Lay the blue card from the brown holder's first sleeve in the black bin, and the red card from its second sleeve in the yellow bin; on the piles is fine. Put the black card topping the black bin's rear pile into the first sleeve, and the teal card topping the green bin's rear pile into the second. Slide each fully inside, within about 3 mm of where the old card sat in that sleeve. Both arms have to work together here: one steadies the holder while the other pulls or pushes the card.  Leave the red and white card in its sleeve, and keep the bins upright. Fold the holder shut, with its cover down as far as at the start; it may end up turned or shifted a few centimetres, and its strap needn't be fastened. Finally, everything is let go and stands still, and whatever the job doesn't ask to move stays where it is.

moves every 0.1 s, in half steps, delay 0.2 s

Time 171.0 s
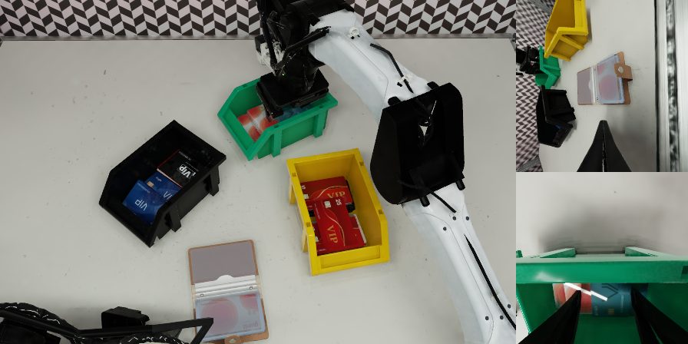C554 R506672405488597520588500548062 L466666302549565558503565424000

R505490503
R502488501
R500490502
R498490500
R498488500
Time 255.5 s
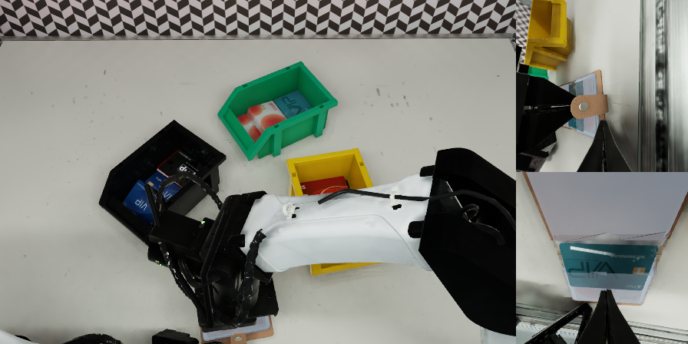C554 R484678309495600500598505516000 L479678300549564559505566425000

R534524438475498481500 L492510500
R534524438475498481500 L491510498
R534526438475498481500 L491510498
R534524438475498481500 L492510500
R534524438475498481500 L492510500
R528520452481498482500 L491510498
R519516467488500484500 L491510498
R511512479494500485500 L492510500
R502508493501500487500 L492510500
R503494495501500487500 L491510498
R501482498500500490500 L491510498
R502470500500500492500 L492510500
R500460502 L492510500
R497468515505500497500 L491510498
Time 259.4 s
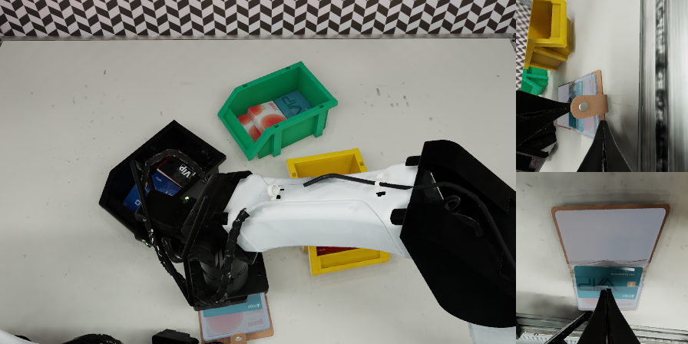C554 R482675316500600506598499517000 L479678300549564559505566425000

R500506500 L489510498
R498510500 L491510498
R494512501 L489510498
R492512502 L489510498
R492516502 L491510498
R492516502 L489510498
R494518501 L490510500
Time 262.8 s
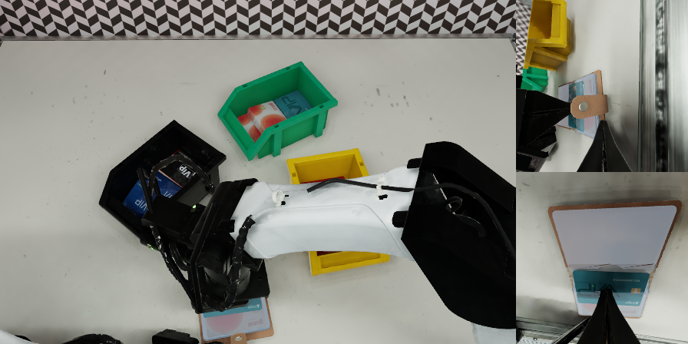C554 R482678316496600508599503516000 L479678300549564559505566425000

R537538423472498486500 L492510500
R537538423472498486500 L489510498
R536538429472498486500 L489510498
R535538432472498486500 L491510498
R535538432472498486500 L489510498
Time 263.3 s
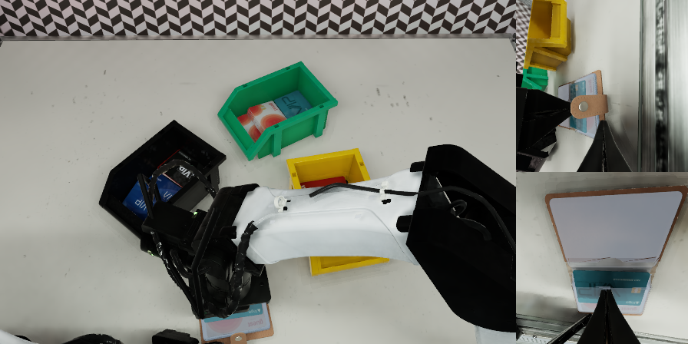C554 R482678315495600507599503516000 L479678300549564559505566425000

R535538432472498486500 L489510498
R535538434472498486500 L489510498
R535538434472498486500 L489510498
R535538432472498486500 L489510498
R538538427470498485500 L489510498
R539538423468498485500 L489510498
R542538418465498484500 L489510498
R545538413465498484500 L489510498
R546538409463498484500 L489510498
R548538408463498482500 L489510498
R548538416467498481500 L490510500
R547538423469498481500 L489510498
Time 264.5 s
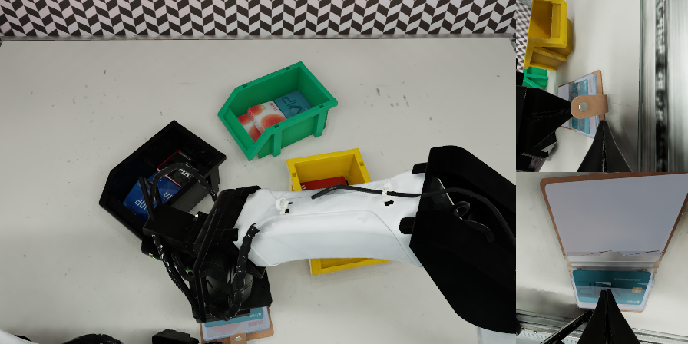C554 R482678312495600504599504516000 L479678300549564559505566425000

R546538425469498483500 L489510498
R546538425469498483500 L489510498
R546538427471498482500 L489510498
R545538431473498482500 L490510500
R545538431473498482500 L489510498
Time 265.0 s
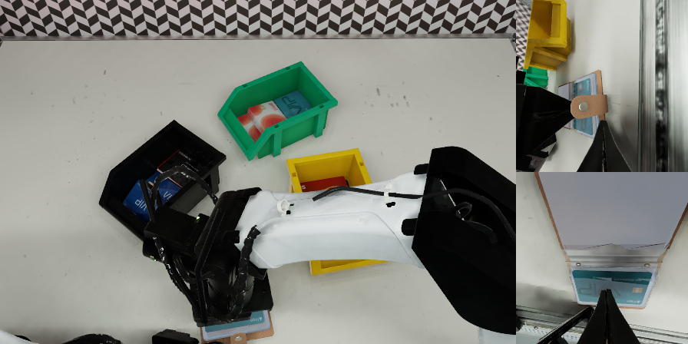C554 R483678311494600502598505516000 L479678300549564559505566425000

R546538433473498482500 L489510498
R546538433473498482500 L489510498
R545538431472498480500 L489510498
R547538431472498480500 L489510498
R547538429472498480500 L490510500
R548538427471498480500 L489510498
R548538427471498480500 L489510498
R549538429471498480500 L489510498
R549538429472498480500 L489510498
R549538429472498480500 L489510498
R549538429472498480500 L490510500
R547538429472498480500 L489510498
R547538429472498480500 L489510498
R547538431472498480500 L489510498
R549538429471498480500 L489510498
R550538426471498480500 L490510500
R550538426471498480500 L490510500
R550538428471498480500 L489510498
R549538431472498480500 L489510498
R549538431472498480500 L489510498
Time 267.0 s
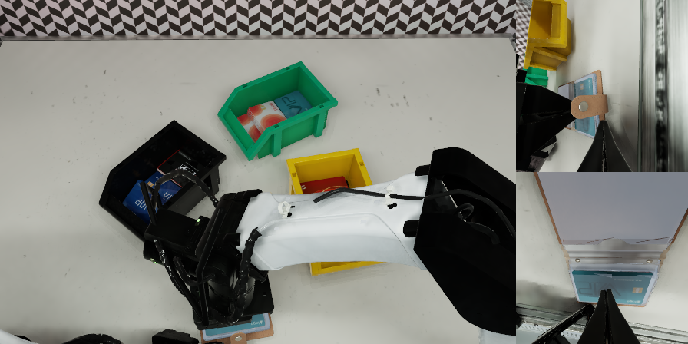C554 R483678310494600501598506517000 L479678300549564559505566425000

R549538431472498480500 L489510498
R549538431472498480500 L489510498
R549538431472498480500 L489510498
R549538431472498480500 L490510500
R541534441477500481500 L489510498
R534530453481500482500 L489510498
R526526463486500483500 L489510498
R518522473492500483500 L489510498
R517512475494500485500 L489510498
R515502478495500487500 L490510500
R512492481496500491500 L489510498
R510484483498500492500 L489510498
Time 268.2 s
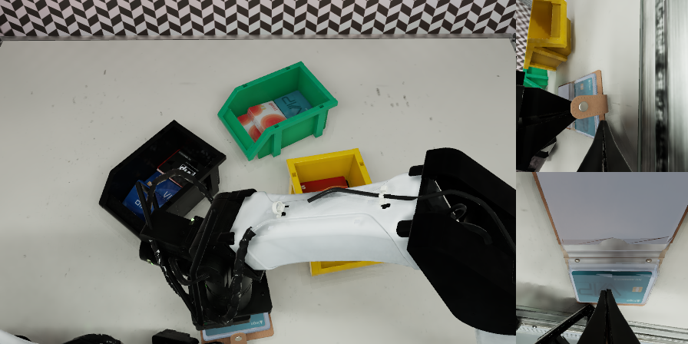C554 R483678310497600501599503517000 L479678300549564559505566425000

R507466494499500494500 L490510500
R503452503 L489510498
R503452514501502498500 L489510498
R511462520503502497500 L490510500
R516470525505500497500 L489510498
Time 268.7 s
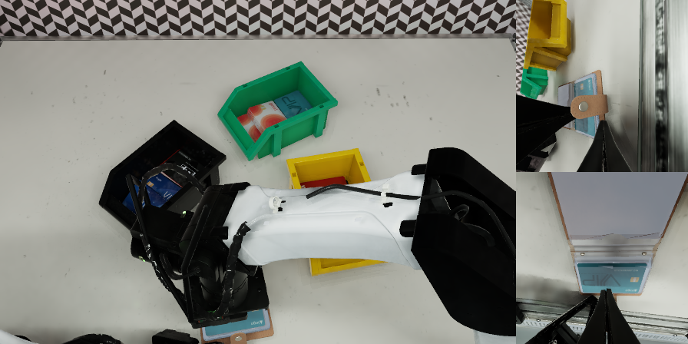C554 R482673309499600500598501517000 L479678300549564559505565425000

R517470529508500498500 L489510498
R511474520506500499500 L489510498
R509478510 L489510498
R507482502 L489510498
R506484499 L490510500
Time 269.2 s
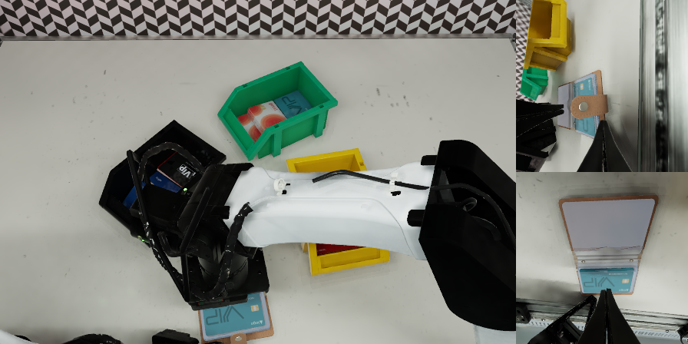C554 R483670314500600503599499516000 L479678300549564559505565425000

R506486499 L489510498
R504486499 L489510498
R502486500 L489510498
R500486500 L489510498
R500486500 L489510498
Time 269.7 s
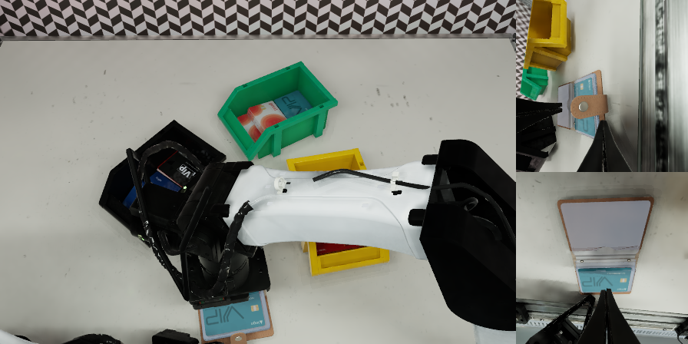C554 R483669314502600504599498517000 L479678300549564559505565425000

R500490500 L489510498
R500494500 L489510498
L490510500
L489510498
L489510498
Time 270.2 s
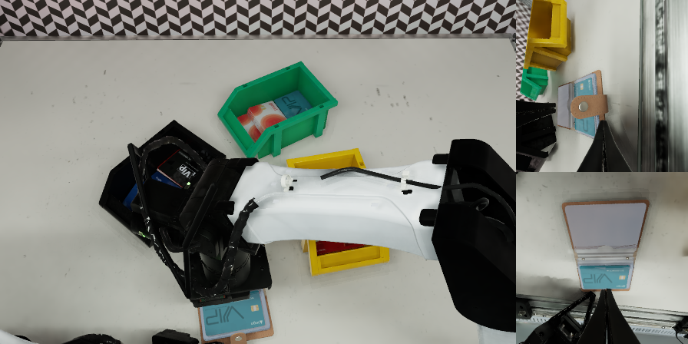C554 R483667314500600504599499517000 L479678300549564559505565425000

R508502498503502505500 L487498499
R516500498507504511500 L485486499
R522500497510506514500 L482476500499500506500
R518498500511508518500 L485466499
R513500501511510520500 L485456499
R513504501511512520500 L484446500502502500500
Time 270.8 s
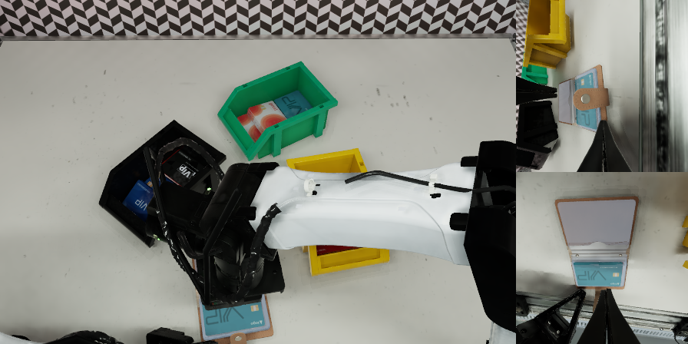C554 R487666313496600507599502516000 L477678300547566558503565424000

R511504503511512522500 L482440502504506499540
R511504503513512521500 L479442507504508501540
R507504502513512521500 L477448522510516508535
R502504501511512522500 L474452539515524513512
R499506502511514522500 L476454547520530516506
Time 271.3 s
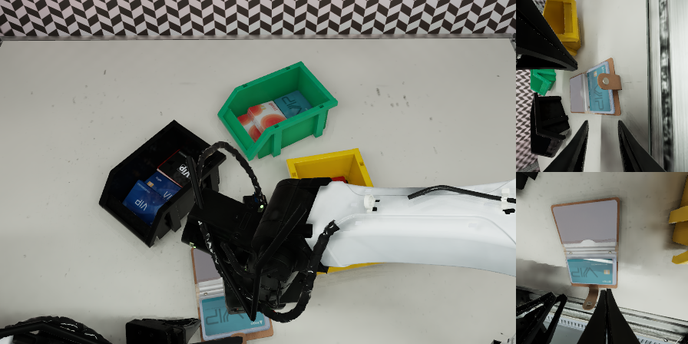C554 R493666312487598514598512513000 L472670301548565558501566425041

R496508499511512522500 L476462545522538522500
R495510495511512522500 L483478541523544525500
R492508494511512522500 L494488543521546526500
R492508494512512524500 L506492540520550524500
R493506496512512524500 L520484540522552515500
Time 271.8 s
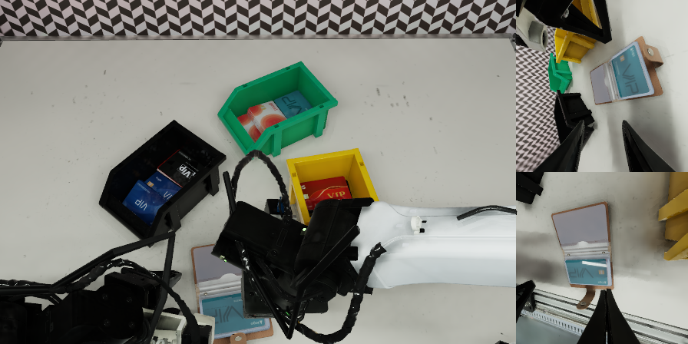C554 R496666312478595521597521508000 L464662314548563561489573433049

R493506496512512524500 L529474544523554509500
R491504496512512524500 L534470545524554506500
R488510493512512524500 L535470543525550502500
R485514489511510522500 L540466540526546496500
R482520486511510522500 L542466539525540492500
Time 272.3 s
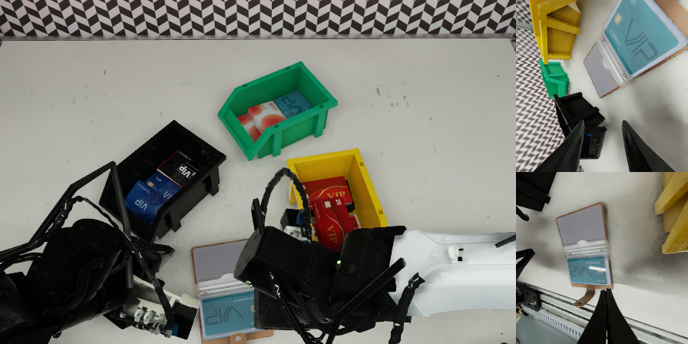C554 R498667310469590529595531505000 L460667325547569555464572441049

R478520487509510520500 L540470538524532490500
R480512493507510519500 L538466528520526489500
R478510495506510517500 L535466525520520489500
R481512496506508515500 L530466524519518487500
R486516493505506511500 L525474525516514490500
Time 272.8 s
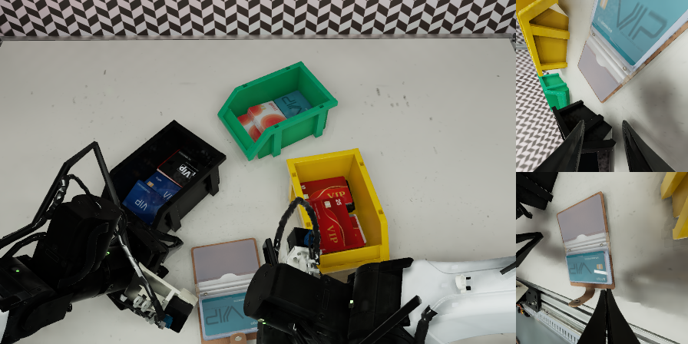C554 R497671307463586535592538504000 L462670330553569550452573451049

R488518495502506510500 L520478524514512490500
R490522494501506506500 L520476516512512491500
R490526494501504504500 L521472509512510491500
R492532494 L520470505510508489500
R495528495 L520474505508506490500
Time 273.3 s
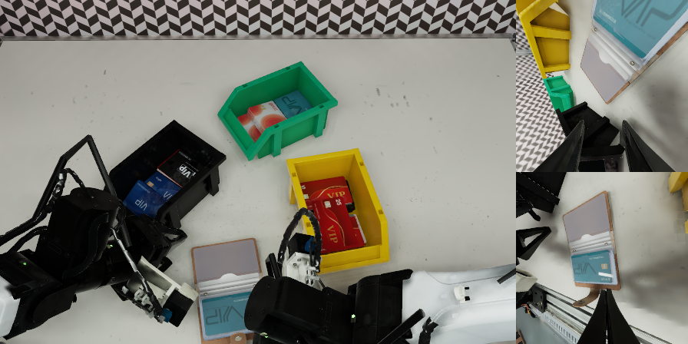C554 R495671306459583537590543503000 L462670334555567550450575456049

R497522497 L517474504508506492500
R497518497 L517476504506506492500
R497518497 L515478503506504492500
R499518496 L511482503505504495500
R499518496 L509484504505502495500
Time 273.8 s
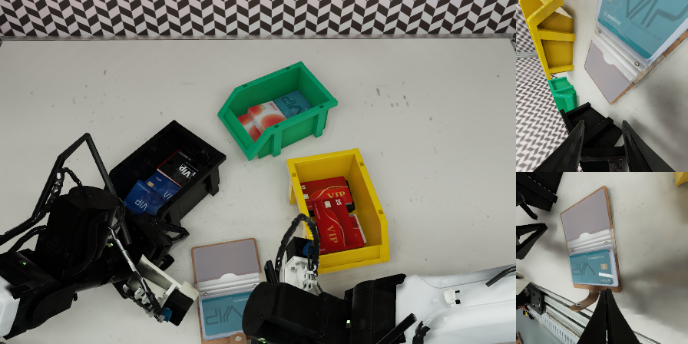C554 R495673306459583538590543503000 L463669334557565550451576458049

R499514496 L505490503
R498508499 L503492503
L502494501
L500496502
L500496502
